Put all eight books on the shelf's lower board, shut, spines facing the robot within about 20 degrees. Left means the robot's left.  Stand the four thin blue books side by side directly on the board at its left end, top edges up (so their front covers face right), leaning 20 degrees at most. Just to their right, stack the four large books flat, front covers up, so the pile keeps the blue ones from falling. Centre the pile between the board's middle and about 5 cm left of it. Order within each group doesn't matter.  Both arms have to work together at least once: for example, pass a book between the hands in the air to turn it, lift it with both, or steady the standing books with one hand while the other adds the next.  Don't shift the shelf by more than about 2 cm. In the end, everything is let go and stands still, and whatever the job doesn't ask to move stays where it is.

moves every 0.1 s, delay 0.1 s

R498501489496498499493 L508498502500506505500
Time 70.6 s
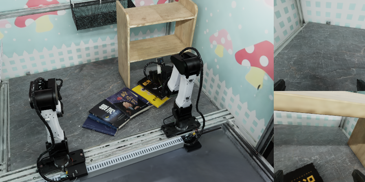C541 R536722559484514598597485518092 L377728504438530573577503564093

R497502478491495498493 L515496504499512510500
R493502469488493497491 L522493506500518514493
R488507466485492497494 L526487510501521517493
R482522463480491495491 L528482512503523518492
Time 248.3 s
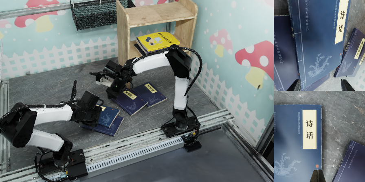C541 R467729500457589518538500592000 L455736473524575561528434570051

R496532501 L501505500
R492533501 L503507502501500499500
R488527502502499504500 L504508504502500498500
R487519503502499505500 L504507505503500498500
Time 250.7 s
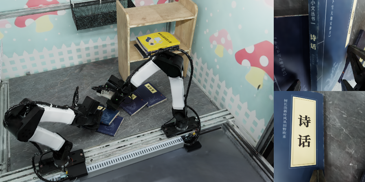C541 R464749501451585521537498593000 L456743474524574563527432569051

R516518493496500492500 L502500506502500499500
R515516495496500491500 L504500512504500498500
R513514495496500491500 L506499516507500497494
R511512496495500491500 L507497519509500497494
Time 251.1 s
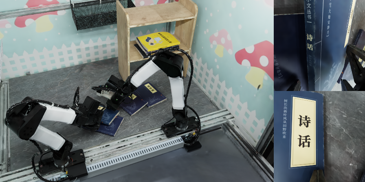C541 R464749501451584522537498593000 L457743475525573564526431568050

R511512496496500492500 L507491520510500496489
R510511496496500492500 L507485520510500496492
R509511495496499493500 L506481518511500496485
R509510495496499493500 L507474520513500495488
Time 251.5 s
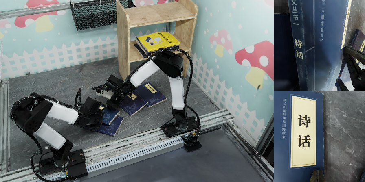C541 R464749502452585521538498593000 L458744478526569567525428565036

R506508496496499494500 L507472520514500494481
R504506496496499494500 L506472519514500494486
R503502498495499494500 L505476515512500495479
R502497499495499495500 L502483509508500497484
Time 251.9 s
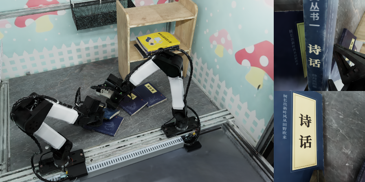C541 R464748503454586522538497592000 L460739482529561574522421557013

R509491500495499495500 L498494502502500500491
R515483503496499497500 L499493502501500500491
R523472504496499496500 L499489502501500500491
R525461506497499497500 L499486503
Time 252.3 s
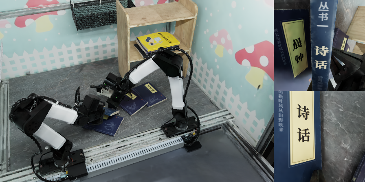C541 R467748503459589519537498593000 L460737483530559575521419555010

R524457505498499498500 L500484504
R517464503 L501484506
R524461501497499496500 L503474508503500499491
R532455499496499494500 L504464510504500499491
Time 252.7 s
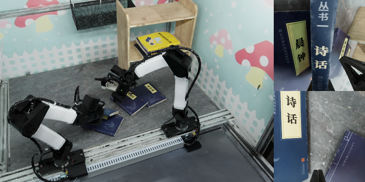C541 R475739505462591517537498593000 L460736482529561574522420556010

R525460500497499496500 L504465510504500498491
R516471498 L503473509504500498491
R509487496 L501485506
R505493497 L500490505
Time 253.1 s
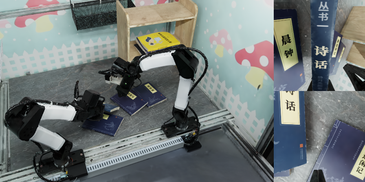C541 R481730505466593516537498593000 L461731483529559575521420556010

R501491499 L501487506503501499491
R499490500 L502485507504501499491
R498490501 L503485506504501498491
R497491501 L505487505503501498491
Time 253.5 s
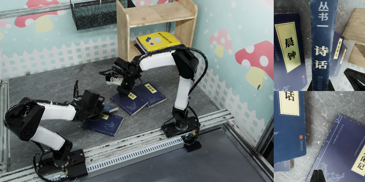C541 R482730504468594514536498593000 L460730484528560575522420556010

R498493501 L503492503
R499496501 L502497501
R499498501
hold
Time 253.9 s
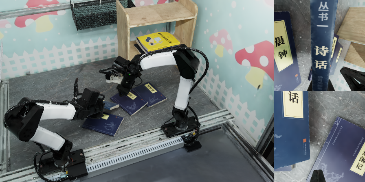C541 R482728504466593514536499593000 L461728485529558576521418554010

hold
hold
R508499505501502501514 L500498500502500502491
R517499510501504502508 L501495500504500504491
R530500516502507503512 L501490501506500508491
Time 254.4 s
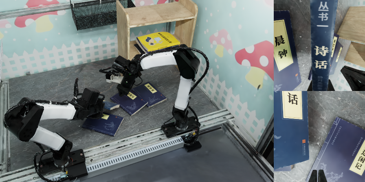C541 R483727506465593515537499593006 L461727485529558576522418554010

R539505517502508503506 L500486503508499510491
R537508515502507502505 L499485504508498511491
R536508515502506503511 L500483507510497513491
R535507516502506504511 L502483508511496516491
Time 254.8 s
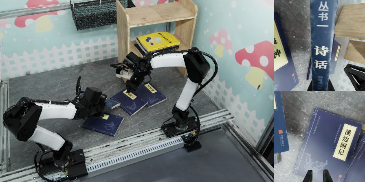C541 R494725512463591521547498588017 L463724485527555579529417548010

R534508515502506503506 L503484509511496517491
R533507515503506504511 L504485511511495518491
R533508514503506504511 L505484513512495519491
R532509513502505504506 L505484513512495518491
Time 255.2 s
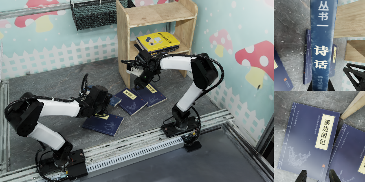C541 R507725518461588528556498583033 L466719487521551584541418540010

R533508514502505504510 L508481514513495517491
R533508514503505504510 L509479515514494517491
R531509512503505504505 L510479515513495516491
R531509512503505504500 L511478515513494517491
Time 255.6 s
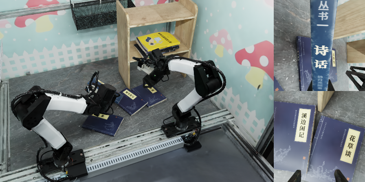C541 R519724524461585536565497576045 L471715490513545589554422531010

R532508513503505505500 L512478515514494517491
R530509512503505505500 L512480513513494517491
R530508511503504505500 L512480512513494517491
R530508511503504505500 L512479512513494518491
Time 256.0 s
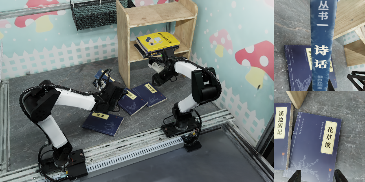C541 R532724529462581544573497568045 L478709495507536593565428523010

R528508512503504505500 L512480512513494517491
R526508510503503505500 L516477512514494519491
R523508509504502506500 L520474513514493522491
R519509508503502505500 L525470514515493524491
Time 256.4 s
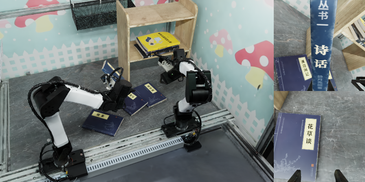C541 R544724534464578551580497560045 L484704499501526597576437516010

R513510506502500505500 L526468513515492525491
R503510502500498504500 L525469512515491526491
R499510500499497503500 L525470511514491526491
R495511498499497502500 L515479506510493519491
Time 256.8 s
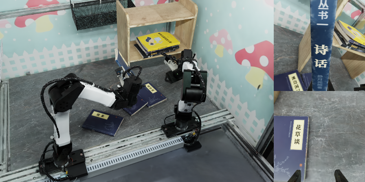C541 R550724537464575556582497557045 L495695504494510599588454510010

R495511498498498502500 L515479506509493519491
R496511498498498502500 L517480507508493519491
R496512497498498502500 L518484506507494516491
R497510497498499502500 L517489506506495517491
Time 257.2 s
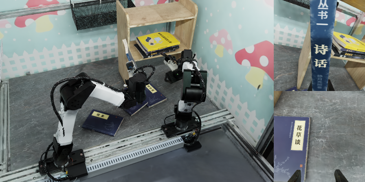C541 R550724537463575555581498558045 L502687508487498599595470511010

R498506499 L514491505505495516491
L515492507505496515491
L512495505504497513491
L509498505503497513491
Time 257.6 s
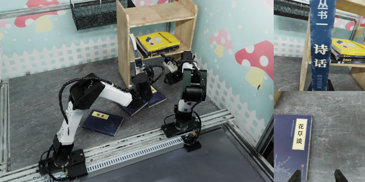C541 R549726536461575554581499559045 L506683511483490598597482515010

L508501505503498512491
L508502507503499511491
L508504508503499511491
L508504509503499511491
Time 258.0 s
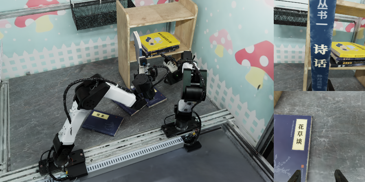C541 R549726536461574554581499559045 L508681512481485597598490517010

L509503509503500511491
L509504506502501509491
L509504504502502507491
L509505502502503505491
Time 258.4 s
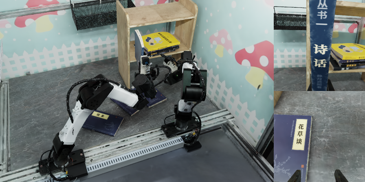C541 R549726536461574554581499559045 L508681514479482596598496521010

L509506502501504504491
L509508502501504504491
L509508503500504504491
L509508503500504504491
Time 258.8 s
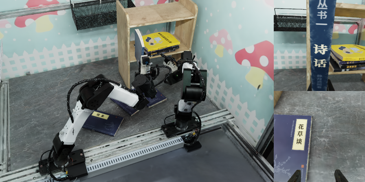C541 R549726536461574554581499559045 L508680514479481596598497521010

L507507502500503503491
L505505501500502503491
L502504501
L501503500
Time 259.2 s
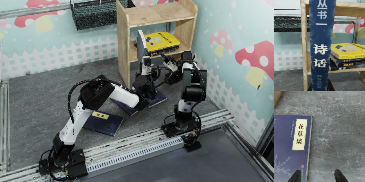C541 R549726536461574554581499559045 L510682515482480596598499518010

L500502500
L499502500
L499502500
L499502500
L499502500
hold
L499502500
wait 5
L500502507500498499491
L500503514500496499491
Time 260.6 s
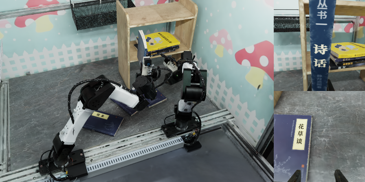C541 R549726536461575554581500559045 L510682515483480596598501518010

L499502519500494499491
L498497520500494498491
L497495516501494498491
L497496514501495497491
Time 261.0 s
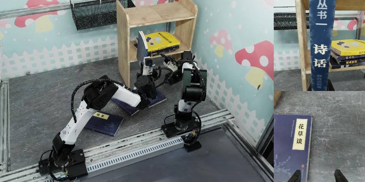C541 R549726536461575554581500559045 L510686521479480596598502522010

L498504510500496498491
L497509506500496497491
L497507504500496496491
L497502503500496495491
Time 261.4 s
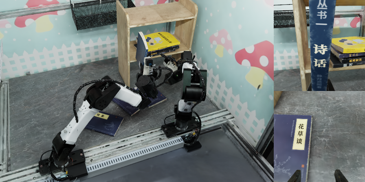C541 R549726536461575554581500559045 L510691525477481595597505524010

L495492505499496493491
L493489507497495493491
L490486513493495492491
L487483516491494491491
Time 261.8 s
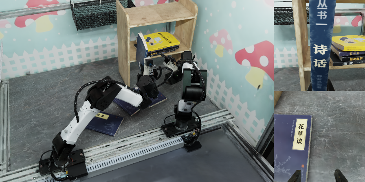C541 R549726536461575554581500559045 L511691526475482595597502525010

L482481522488493491491
L479480527488492491491
L477481530490492491491
L476482531492493492491
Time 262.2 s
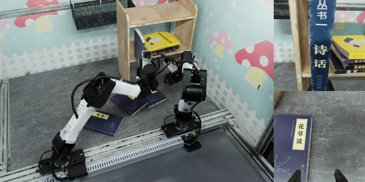C541 R549726536461575554581500559045 L508688534471493596596497529010

L476485530495495493491
L480487528498497494491
L487489520500499494491
L493490516501500495491
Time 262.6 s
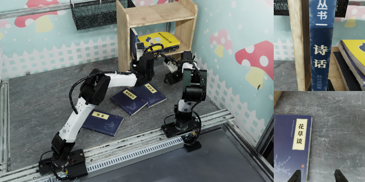C541 R549726536461575554581500559045 L500686545466500594594495534010

L496492514502501495491
L497491513502501495491
L495490512503500495491
L494490511503499496491
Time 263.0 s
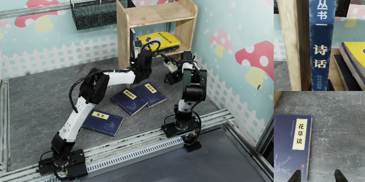C541 R549726536461575554581500559045 L499687549468502595594494532010

L496490507503499496491
L497491506502499497491
L497492506502498497491
L496493508502498497491
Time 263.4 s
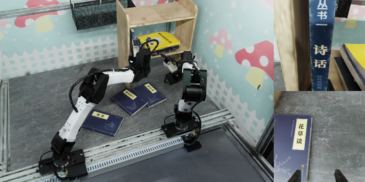C541 R549726536461575554581500559045 L498687552468502595595493532010

L495494508502498497491
L496494505502498497491
L497494503502498497491
L498494501502498498491
